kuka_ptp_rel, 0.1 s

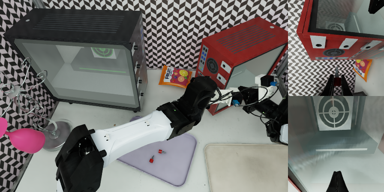R joints -17 112 49 55 -47 -5, 489 -321 152, 86 50 -11, 50 -86 -2, 0. L joints -54 124 103 7 -29 74, 439 -159 259, 89 -40 -23, -27 -6 -96, 13. Camera 2 -2 725, 62 9 -78, 5 -100 -8

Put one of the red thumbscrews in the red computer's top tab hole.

L: PTP_REL {A1 -0.08, A2 0.79, A3 1.39, A4 -0.54, A5 -0.20, A6 0.00}
L: GRIP(5.1)
